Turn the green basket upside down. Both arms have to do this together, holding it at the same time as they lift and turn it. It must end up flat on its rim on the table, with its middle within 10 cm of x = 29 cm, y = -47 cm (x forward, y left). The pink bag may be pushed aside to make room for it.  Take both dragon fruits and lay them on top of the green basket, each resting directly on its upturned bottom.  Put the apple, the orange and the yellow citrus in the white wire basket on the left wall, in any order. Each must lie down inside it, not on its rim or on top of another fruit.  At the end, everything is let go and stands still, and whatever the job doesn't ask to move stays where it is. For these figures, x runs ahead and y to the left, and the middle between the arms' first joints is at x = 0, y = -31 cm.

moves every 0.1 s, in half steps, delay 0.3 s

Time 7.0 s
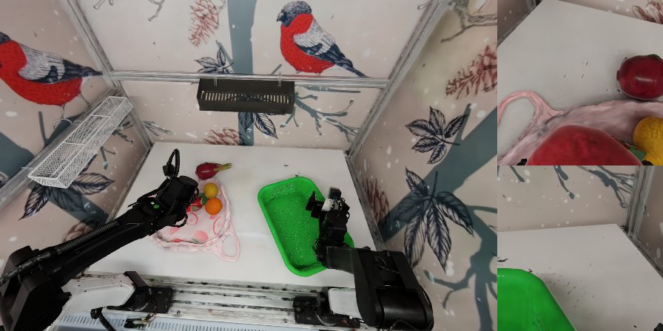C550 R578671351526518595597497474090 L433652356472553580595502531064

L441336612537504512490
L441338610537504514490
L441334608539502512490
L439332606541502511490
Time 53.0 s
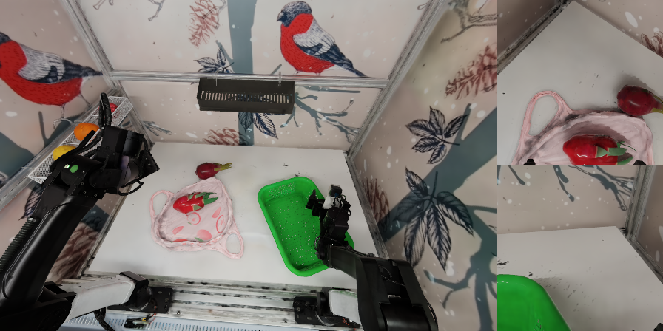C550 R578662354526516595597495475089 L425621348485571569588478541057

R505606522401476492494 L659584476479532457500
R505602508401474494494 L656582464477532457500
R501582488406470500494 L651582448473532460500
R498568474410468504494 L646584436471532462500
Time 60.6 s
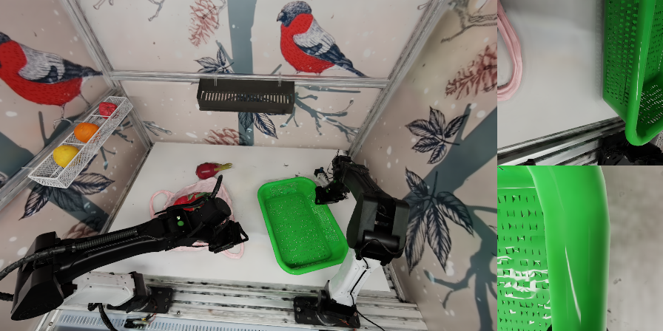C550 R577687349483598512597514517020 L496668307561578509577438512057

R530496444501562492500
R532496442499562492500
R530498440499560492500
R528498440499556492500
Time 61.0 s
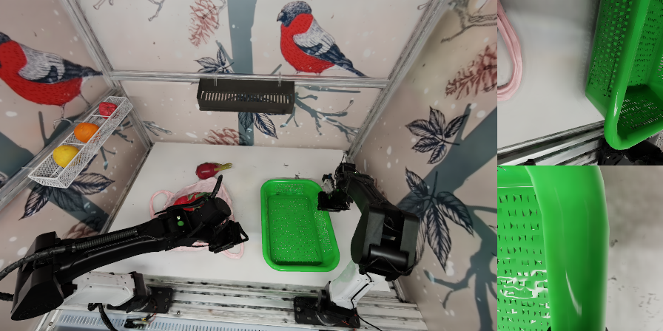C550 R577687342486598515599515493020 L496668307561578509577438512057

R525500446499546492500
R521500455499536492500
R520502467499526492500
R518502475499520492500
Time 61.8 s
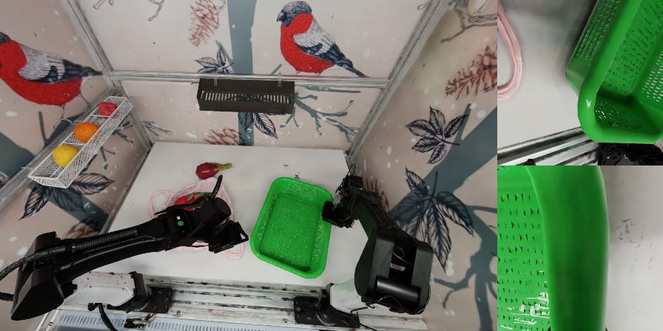C550 R579686332491598518592515463020 L496668307561578509577438512057

R517502485499510490500
R517502489497508492500
R516502493497506492500
R514502497497504492500
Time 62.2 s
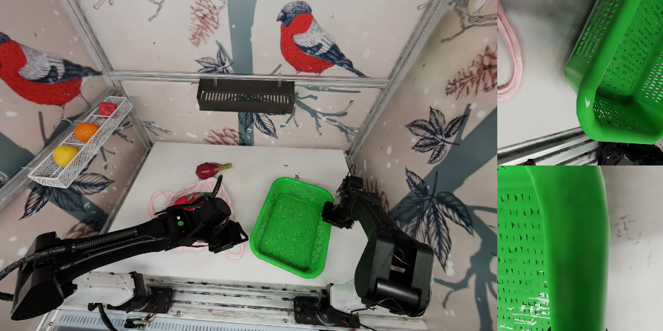C550 R579686331492598518591515461020 L496668307561578509577438512057

R512502497498502494500
R510504497
R508502497
R506502498
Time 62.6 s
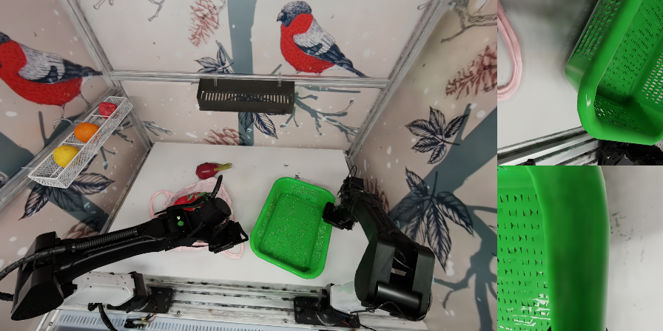C550 R580686331494598519590513459020 L496668307561578509578438512057

R506502498
R504502498
R504502498
R502502498
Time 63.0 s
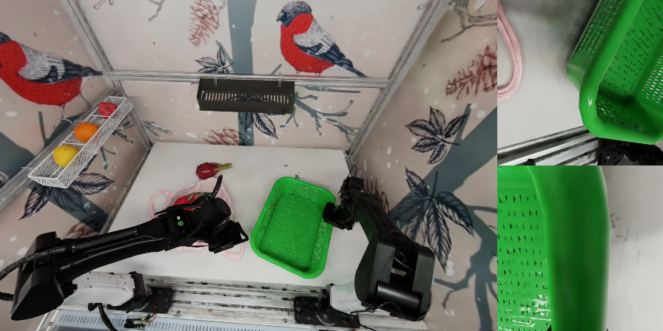C550 R580686331495598519590513459020 L496668307561578509578438512057

R502502498
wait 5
R500502498500500500530
R500502498500500500530
R486500503503498508517
R470500508505494516500
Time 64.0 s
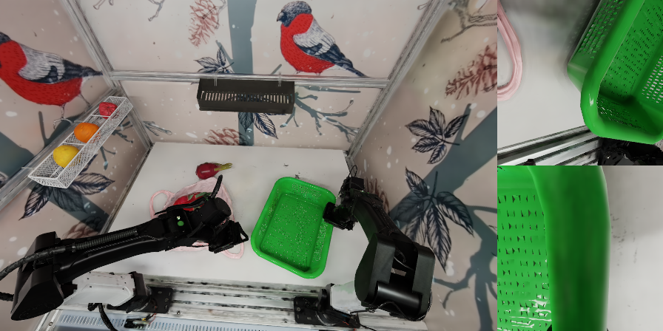C550 R583687330500599517590508457032 L496668307561578509578438512057

R468500508505494518500
R468500508505494516500
R470472506505492516500
R476446502505490514500
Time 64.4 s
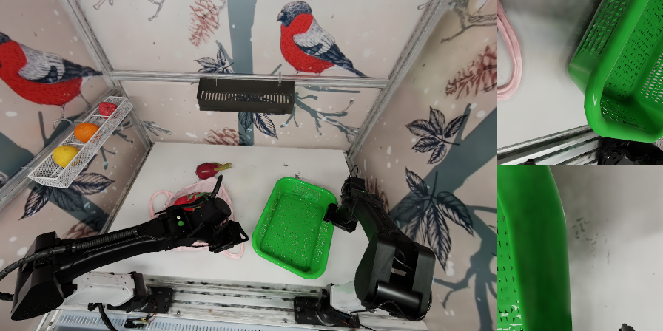C550 R585687329504599516590504456049 L496668307561578509578438512057

R475412520511472513500
R471384542521452513500
R464392562527434512500
R456416565525422514500
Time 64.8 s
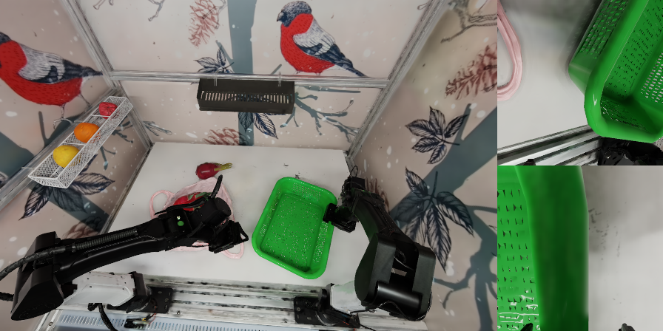C550 R582683329498599515591508460049 L496668307561578509578438512057

R450444565521416515500
R448458569521412517500
R447462574523410517500
R443462576527410518500
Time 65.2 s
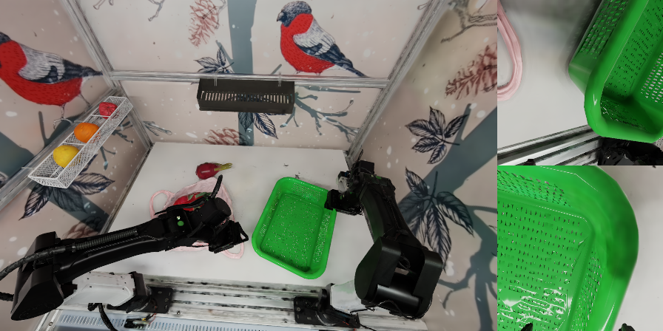C550 R580670339488596525599514492049 L496668307561578509578438512057

R441472576529408518500
R441482574529408518500
R441488572529408518500
R441490572529410518500
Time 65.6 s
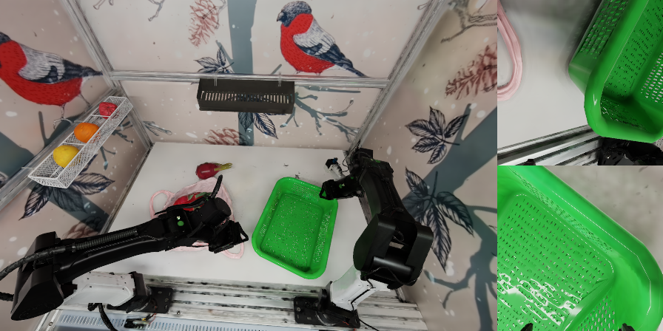C550 R577667350475593526594518528049 L496668307561578509578438512057

R442490562527416518500
R445488554523422519500
R450486533517438519500
R455484519513450517500
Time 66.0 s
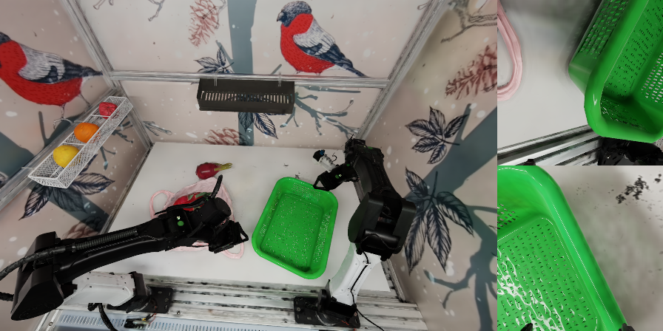C550 R573669364459588522569515571049 L496668307561578509578438512057

R462484500507466516500
R468482498505476516500
R472482496501486514500
R476484496501492514500
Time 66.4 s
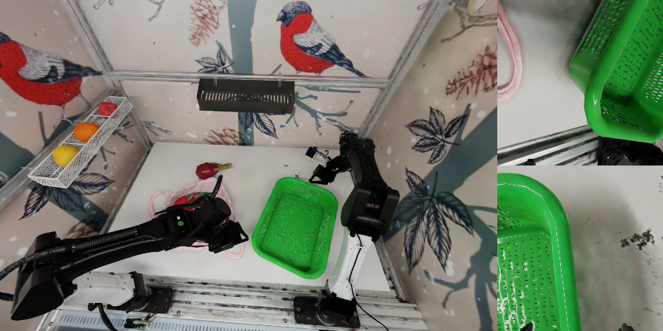C550 R571670371452586517550511586049 L496668307561578509578438512057

R476486496499494512500
R476486496499496512500
R478486495499496512500
R480488497501498510500
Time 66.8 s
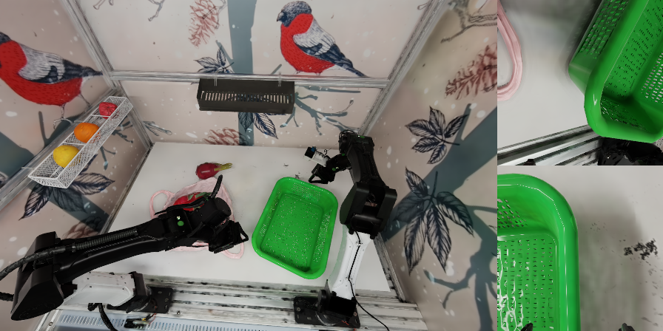C550 R571670371450585515544510589049 L496668307561578509578438512057

R488492499501500508500
R494496500
hold
hold
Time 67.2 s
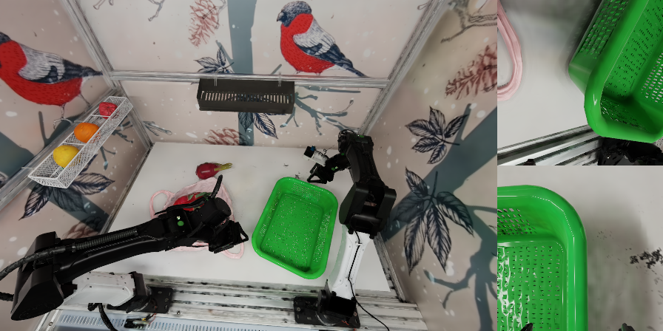C550 R568668370446583514542512590049 L496668307561578509578438512057

hold
hold
R493518514504502498500 L521508509504498496500
R486534529510504497500 L543516515505498492500
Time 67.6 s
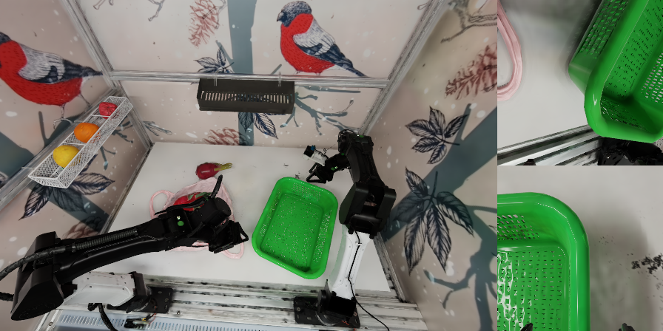C550 R568668370445582515542512590049 L496668307561578509578438512057

R470554526508502497500 L555540516504498494500
R461558523506502498500 L559562514
R463546522508502497500 L553562513500496498500
R472536526510504497500 L549552513
R477530524510504497500 L545542513502496496500
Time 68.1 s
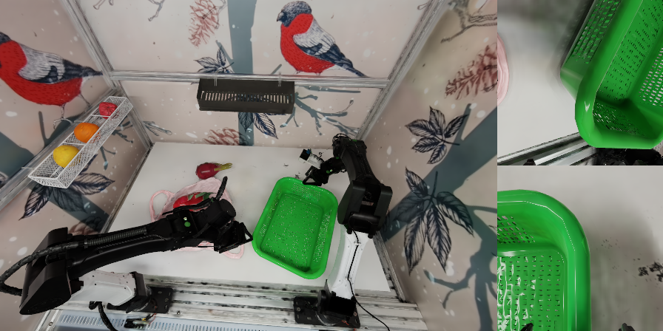C550 R564676371444582513542514590049 L500672307562578509577437511057

R479530519508502497500 L541540511502496498500
R483524513506502498500 L533536508
R485520511 L526528506500496500500
R493512509 L521512509
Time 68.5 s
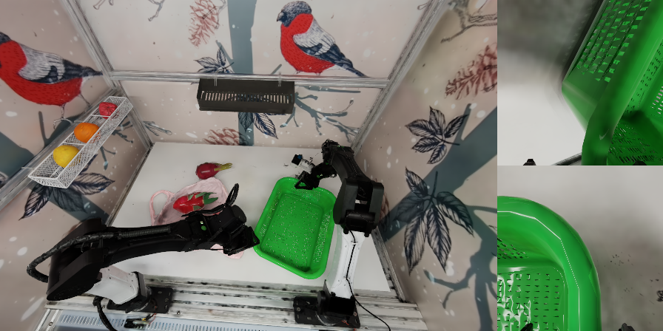C550 R557684372444582512541515590049 L506683308561579508578438511057

R501504510 L515504509
R503498510506502498500 L514498507
R505498508 L512498507
R504498506504502498495 L512498507
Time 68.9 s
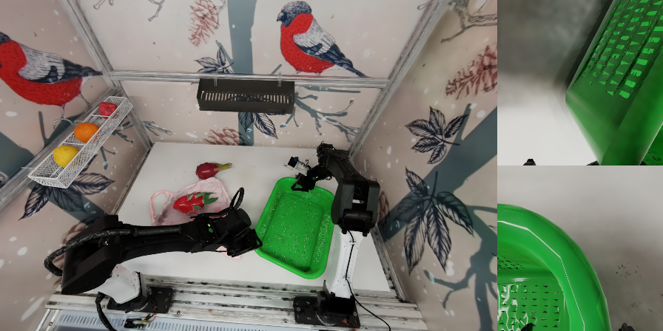C550 R555687372444582512541515590049 L508686308560580508579440511057

R504498506504502498495 L512498507
R504498504502500498494 L512498505
R504498504502500498494 L510496505
R504496502502500498494 L508492503
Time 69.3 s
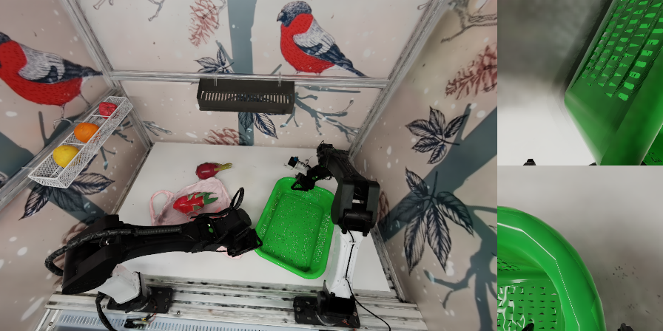C550 R555687373444582513541514590045 L508687308560579509579439512057

R502496502502500498494 L504494504
R502496502502500498494
R502496502502500498494
R502496502502500498494
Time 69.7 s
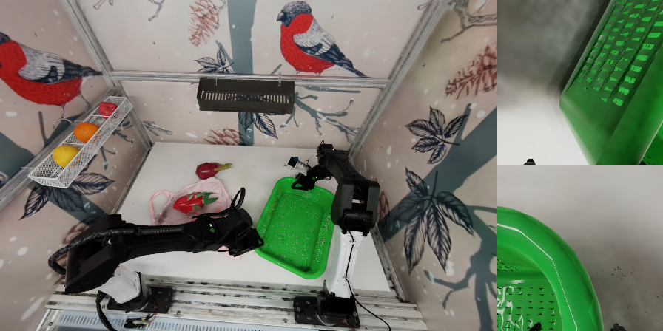C550 R555687373444582514541514590039 L510686309561579509578439512057

R502496502502500498494
R502496500502500498494
R500496500500500498494
R500496500500500500494
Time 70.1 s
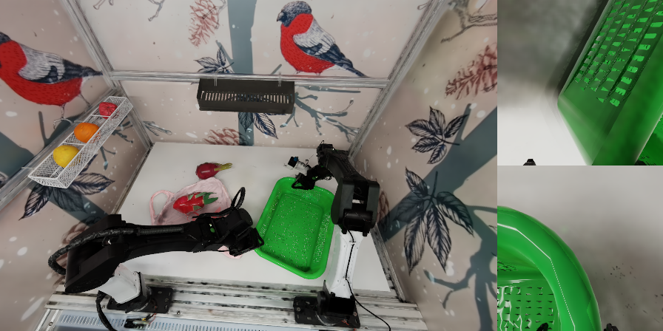C550 R555687373444582514542513590031 L510686309561579509578438512057

R500496500500500500494
R498494500500500500494
R498494500500500500494
R500496500500500500494
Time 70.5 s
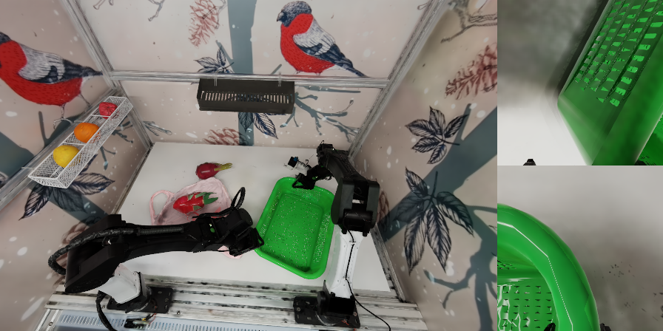C550 R556687373445582514542513590022 L510686309561579509578438512057

R500496500502500500495
R498496502502500500495
R498496502502498500507 L500500498500500500460
L500500498500500500460
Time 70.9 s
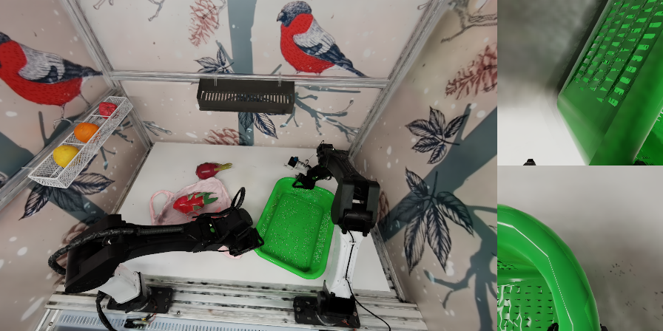C550 R556687373445582514542514590020 L510686309561579509578438512057

L500500498500500500463
R500498504 L492508497498500502480
R500498504 L492508497498500502481
R500498504 L492508497498500502481
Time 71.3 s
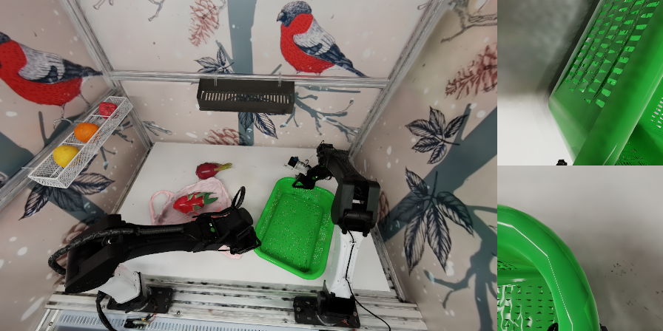C550 R556687373445582513543514589020 L511685309562578510577437512020

L494508494
L494508494
L492508495
L492508497
L492508495
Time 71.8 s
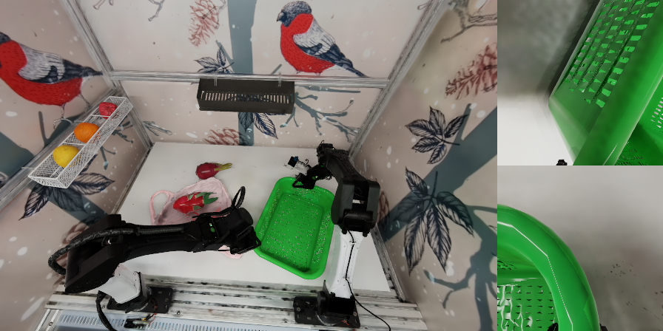C550 R556687373445582514542513590020 L511685310562578510577437512020

L492508495
L494508494
L492508497
L494508496
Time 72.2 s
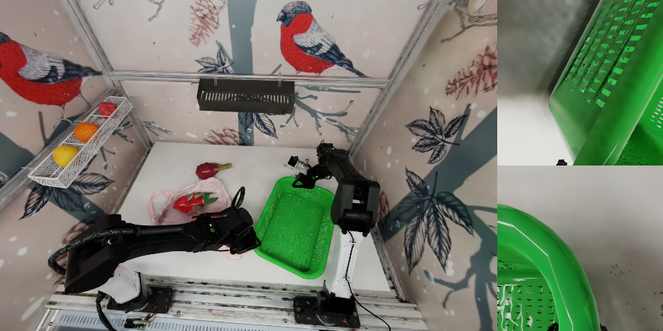C550 R556686373445582514542513590020 L511685310563577511576437512020

R500504498 L494508496
R500504498 L494506496
R500504498 L494506496
L496504498
R500504498 L496504498
L496504498
R500504498 L496504496
L496504496
L496504498
L496504498
L496504498
L498504496
L496504498
R496480494498500506500 L478498493497500514490
R491458489499500512500 L457492489496498528490
R496432496505502520500 L461464490500502536490
R503408508514504525500 L468440494505506540490
R515394513522508531500 L474428502511512541490
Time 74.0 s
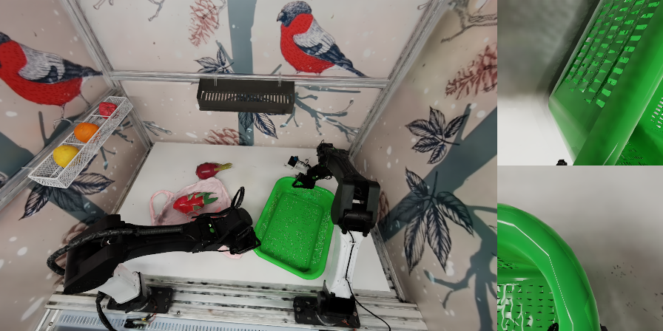C550 R555686372444582513541514590020 L510684309561578510578438511020

R531388514526514532500 L477426510515518541490
R549390515526522526500 L481426519517526541490
R561402514523526521500 L486430525519532541490
R567414516521532517500 L484436535521538543490
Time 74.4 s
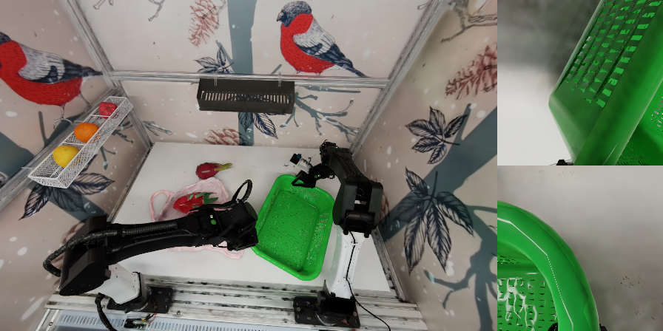C550 R554678372434573516541517590019 L507673310548587513587451506020

R569420518523534515500 L481440541523542545490
R575426515525540510500 L483442551525548542490
R581426517527542510500 L486442557527552538490
R581426511529544508500 L488444563528556536490
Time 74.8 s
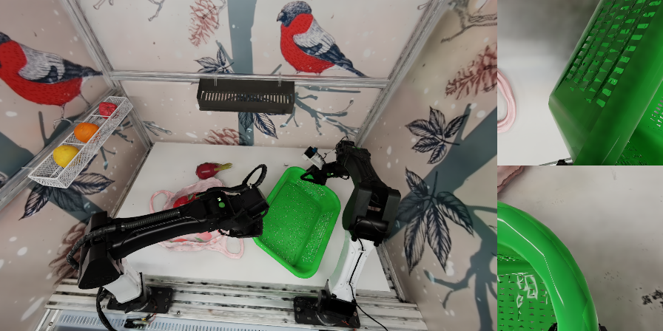C550 R563669371431566529552517584019 L509661316534593516594468489020

R581428509528546506500 L494444567532556532490
R578434503528548504500 L498448568536558530490
R576434501528548504500 L505448574540558527490
R572438495528548502500 L513448577546558523490
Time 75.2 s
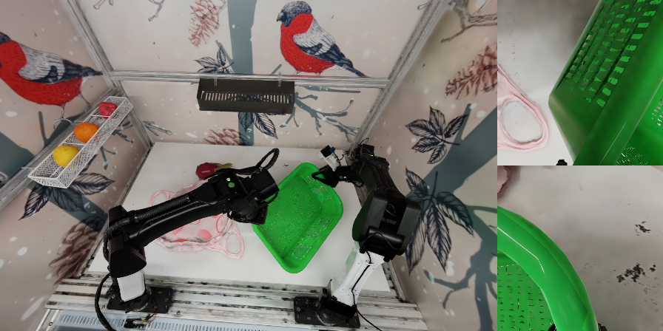C550 R573663369435560547567515572019 L509653325523595521593485465020

R572444493526550498500 L519450583551558521490
R563448488526550498500 L524448587557556518490
R561450486528550496500 L532444588561554512490
R557448486530548496500 L538440588567552510490
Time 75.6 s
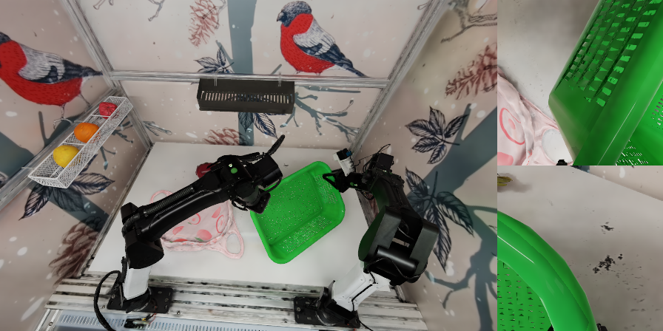C550 R581659364446553565581513557020 L509647334519594530583502444020

R553448487532546494500 L540438588571548505490
R537448490532538496500 L529430578576538505490
R525448488532534498500 L519420571581532507490
R518436501536524498500 L514404555584520505490
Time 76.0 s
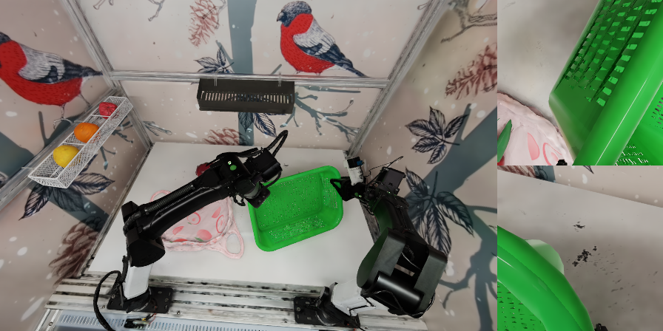C550 R586659358462548579592509539020 L510646343519588543567520429020

R517428509540516495500 L517392543588510502490
R517424519542510495500 L522394527588504500490
R515430519540508495500 L523398513586502500490
R513440515536506498500 L522408503580502499490
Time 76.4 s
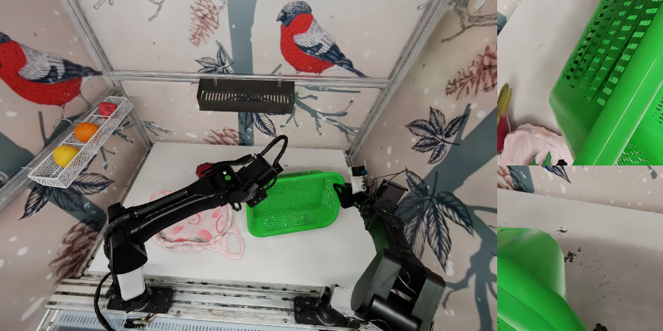C550 R586658354470542586595505530020 L509644346520578560556541428020

R511444511534506500500 L522416495574502499490
R511450509532506502500 L521424489566504498490
R512454505530506502500 L523428484560504498490
R512458503528506504500 L525434482554504496490
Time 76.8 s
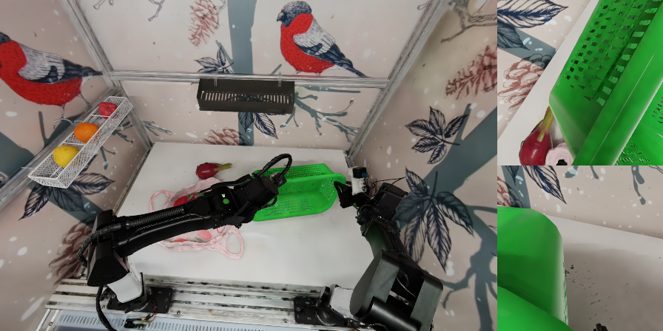C550 R586656355472531591595498530020 L510641345518553583552566446020

R514462503526506504500 L527440478550504497490
R512468503524506504500 L525448478546506497490
R512474503522504507500 L523452476544506497490
R512478501520504507500 L523456476540506499490
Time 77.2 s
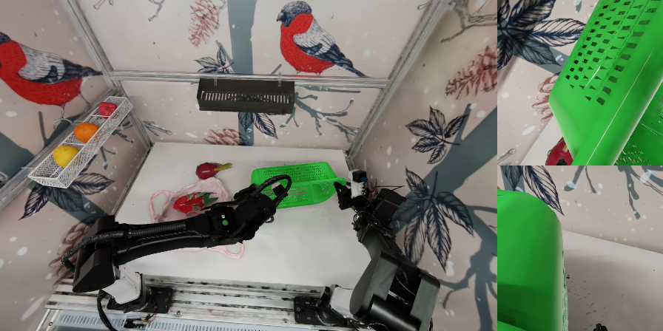C550 R587656355474523594596493528020 L510641342517534592550578462020

R514480501521504509500 L523456476538506500490
R516480501519506509500 L525462476536506498490
R520484503516508507500 L525470476534506496490
R520484503516508507500 L525474478532506496490
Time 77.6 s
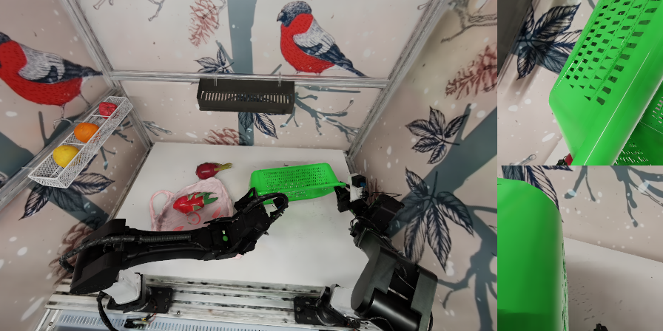C550 R586658354473517595595491529020 L509642339516520597547584475020

R518486503517508509500 L525476478530506496490
R518490503517508509500 L525484478528506496490
R518488503518508507500 L523494478526508496490
R516504503511506509500 L523508480520508501490
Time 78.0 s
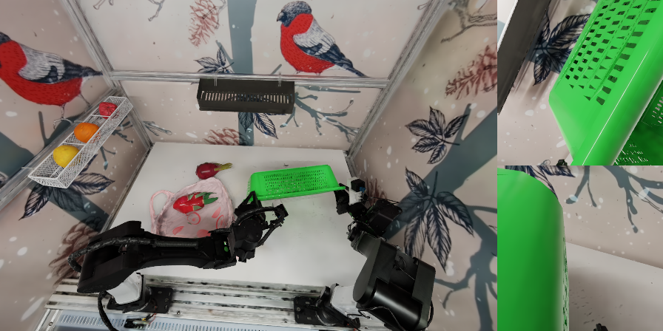C550 R586660353473512595595489529020 L510644337516509598546588485020

R516520503503506514500 L523520482512508505490
R516510505501506514500 L523506484510508505490
R516500505501508514500 L523496486508508505490
R514496503499508516500 L521492489506508506490
